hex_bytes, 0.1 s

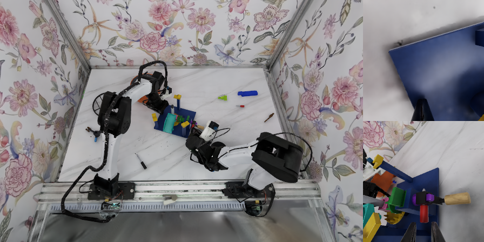R 67 821 421, -16 41 90, 75 64 -16, 18. L -104 880 561, 22 98 -4, 82 -20 -54, 0. Camera 903, 0 87 50, 100 0 0

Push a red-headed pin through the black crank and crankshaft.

7FC805800800800800CEF8008008008048087FDFFF
